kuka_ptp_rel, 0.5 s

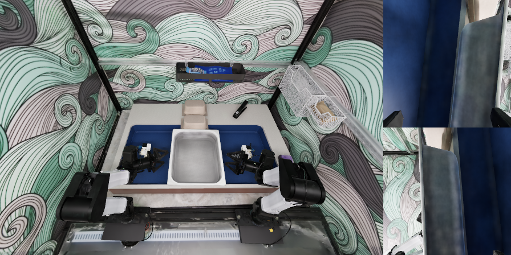R joints -10 89 12 47 -78 63, 249 -180 123, 35 93 -10, -6 -8 -99, 91. L joints -2 75 13 29 52 -60, 260 160 104, 48 -81 -34, 14 -31 94, 92. Camera -142 21 857, 63 -1 -77, 2 -100 2

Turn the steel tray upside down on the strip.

R: PTP_REL {A1 -0.01, A2 0.06, A3 -0.28, A4 0.81, A5 0.17, A6 0.57}
R: GRIP(92.0)
L: PTP_REL {A1 1.07, A2 7.67, A3 -2.18, A4 12.22, A5 6.85, A6 -5.03}
L: GRIP(92.0)
